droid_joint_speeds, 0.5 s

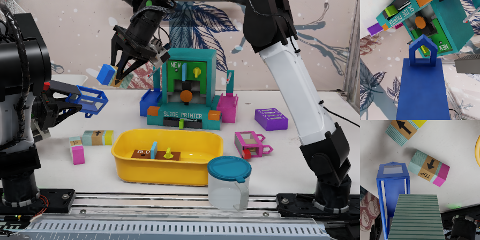R joints 57 121 127 -70 -18 106, 229 140 211, -4 52 -85, -72 -61 -34, 26. L joints 32 50 12 -9 78 -104, 218 248 137, 64 -75 -14, 70 51 50, 34. Camera -704 -27 467, 93 2 -37, 3 -100 0

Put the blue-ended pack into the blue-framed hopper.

[0.04, 0.07, -0.07, 0.17, 0.00, 0.03, 0.84, 0.03, -0.03, 0.00, -0.01, -0.02, -0.04, 0.79]
